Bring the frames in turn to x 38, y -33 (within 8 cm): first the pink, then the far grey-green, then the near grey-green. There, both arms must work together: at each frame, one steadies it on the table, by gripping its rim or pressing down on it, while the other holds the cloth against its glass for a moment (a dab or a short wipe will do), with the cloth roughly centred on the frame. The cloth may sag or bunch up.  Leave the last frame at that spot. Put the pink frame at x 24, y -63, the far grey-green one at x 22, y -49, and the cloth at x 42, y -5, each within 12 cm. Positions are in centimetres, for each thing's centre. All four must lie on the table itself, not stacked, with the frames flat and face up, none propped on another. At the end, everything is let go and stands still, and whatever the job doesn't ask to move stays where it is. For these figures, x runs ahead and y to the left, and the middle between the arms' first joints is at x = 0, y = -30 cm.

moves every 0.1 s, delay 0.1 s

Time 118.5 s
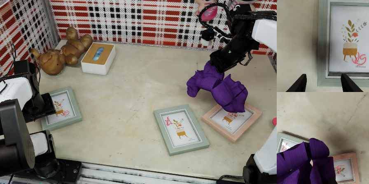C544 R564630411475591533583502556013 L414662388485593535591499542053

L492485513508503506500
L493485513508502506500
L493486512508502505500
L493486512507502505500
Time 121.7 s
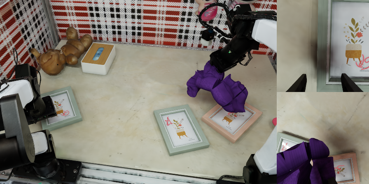C544 R564630411475591533583502556013 L414666389486593535591498542053

L491493516508503506500
L491493516508503506500
L492493515508503506500
L492493515509503506500
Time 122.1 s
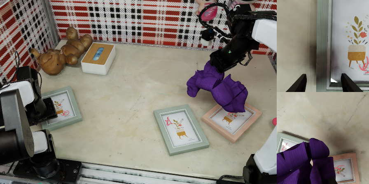C544 R564630411475591533583502556013 L414669389486593535591498542053

L492492515509502506500
L492493514508502506500
L492493515508502506500
L492492515508502506500
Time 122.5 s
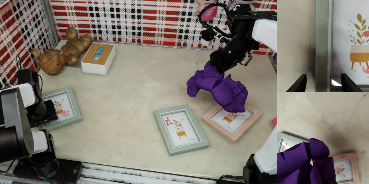C544 R564630411475591533583502556013 L414671390486592536591498541053

L493494513508502506500
L494497510507502505500
L500500500500500500500
L500500500500500500500
